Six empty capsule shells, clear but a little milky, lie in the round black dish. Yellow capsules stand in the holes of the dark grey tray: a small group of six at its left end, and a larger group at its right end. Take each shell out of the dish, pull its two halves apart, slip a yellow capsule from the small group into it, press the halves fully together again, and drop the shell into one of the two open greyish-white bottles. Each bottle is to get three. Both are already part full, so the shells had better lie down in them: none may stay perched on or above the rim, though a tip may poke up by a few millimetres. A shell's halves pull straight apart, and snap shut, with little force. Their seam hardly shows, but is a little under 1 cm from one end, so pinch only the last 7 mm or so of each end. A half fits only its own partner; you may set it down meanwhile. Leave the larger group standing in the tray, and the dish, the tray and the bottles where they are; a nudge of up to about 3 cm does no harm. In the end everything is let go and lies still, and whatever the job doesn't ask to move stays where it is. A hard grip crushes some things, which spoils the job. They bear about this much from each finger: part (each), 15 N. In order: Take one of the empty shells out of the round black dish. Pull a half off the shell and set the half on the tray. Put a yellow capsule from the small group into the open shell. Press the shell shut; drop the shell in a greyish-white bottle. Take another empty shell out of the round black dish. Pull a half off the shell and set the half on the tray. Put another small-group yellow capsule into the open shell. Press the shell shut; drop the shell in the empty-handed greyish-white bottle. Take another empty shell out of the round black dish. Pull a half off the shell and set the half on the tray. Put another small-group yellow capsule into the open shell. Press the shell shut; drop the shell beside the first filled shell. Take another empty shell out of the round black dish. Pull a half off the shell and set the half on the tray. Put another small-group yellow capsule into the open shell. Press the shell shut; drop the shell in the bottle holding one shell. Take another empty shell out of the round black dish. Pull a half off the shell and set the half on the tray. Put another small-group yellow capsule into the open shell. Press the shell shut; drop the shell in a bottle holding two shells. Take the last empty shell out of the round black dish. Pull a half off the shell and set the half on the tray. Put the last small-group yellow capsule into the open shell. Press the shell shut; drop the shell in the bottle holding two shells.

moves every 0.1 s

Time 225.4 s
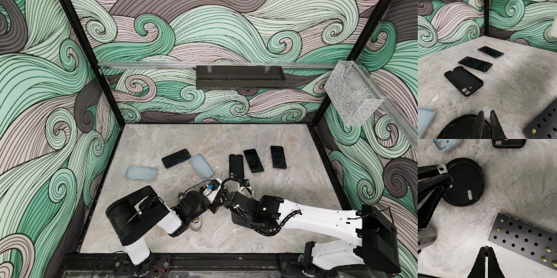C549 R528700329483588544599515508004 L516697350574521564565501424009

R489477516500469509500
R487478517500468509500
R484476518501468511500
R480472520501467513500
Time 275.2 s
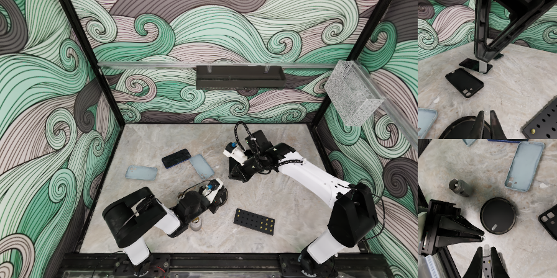C549 R522682354440579509558536573010 L515696349574520564565502424009

R529502483502523495500 L500505500
R524508483503526494500 L500505500
R519512484504527495500 L500505500
R516513487505528495500 L500504500
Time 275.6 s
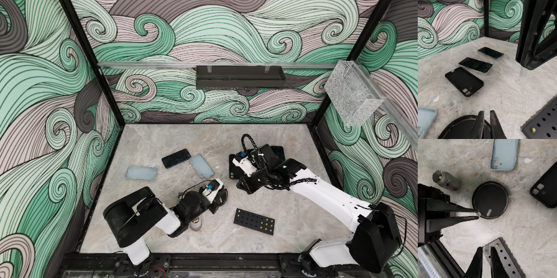C549 R529686347448583520573531561010 L515696349574521564565502424009

R517512489505529495500 L500502500
R516511492505530495500
R516511492505531495500
R517513491505531495500
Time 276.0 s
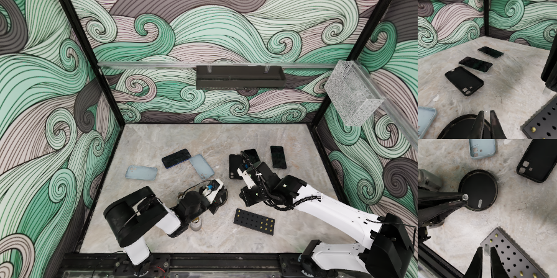C549 R532692339461586532587523543010 L515697349574521564565502424009

R518515491504531495500
R519515492504532495500
R519516493504533495500
R519519493503533494500
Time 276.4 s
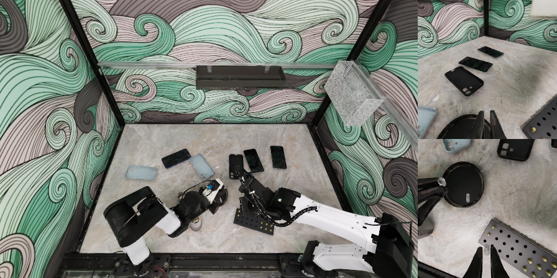C549 R534698333476588541597517518010 L515697349574521564565502424009

R521524493502533493500
R521529496500533492500
R520531498500532492500
R517530502500531492500
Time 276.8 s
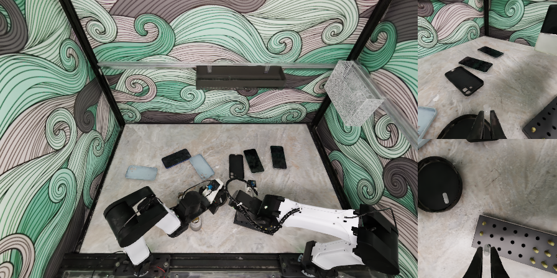C549 R536708330494590542599510491010 L515697349574521564565502424009

R515526504501529493500
R512517505502523494500
R508509506504516497500
R506505506505510499500
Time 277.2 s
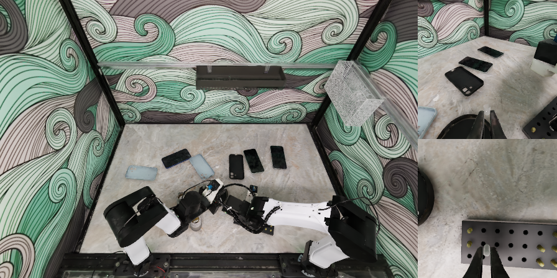C549 R538716330507591540596505472010 L515697349574521564565502424009

R507505506505506498500
R507504505504504498500
R510506503503502495500
R512508502502502494500
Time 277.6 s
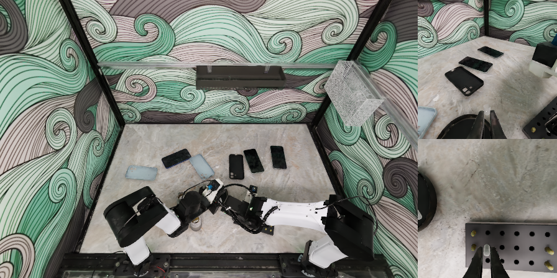C549 R536717331506591541595507470010 L515697349574521564565502424009

R513509502502502493500
R513509502502502493500
R513508502502502493500
R513506501502502493500
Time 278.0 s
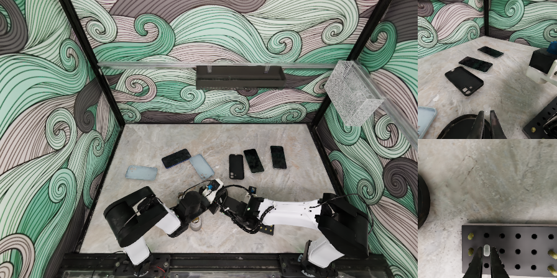C549 R537719330508591540595505470010 L515697349574521564565502424009

R513505501502502493500
R513503502502501494500
R513502501502501494500
R513502501502501495500
R513502501502501495500
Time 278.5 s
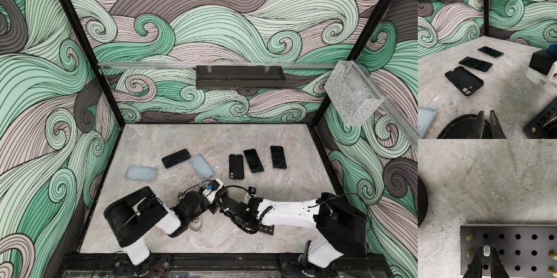C549 R537720331509591540595504470010 L515697349574521564565502424009

R513502502502501495500
R512502501502501495500
R510502499501501495500
R508502498500501496500
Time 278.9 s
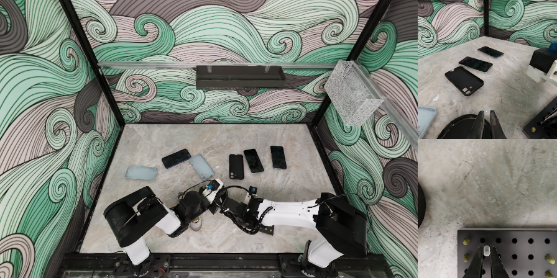C549 R538720331511590543595503469010 L515697349574521564565502424009

R507502498499501497500
R505502498
R503502498
R502502497
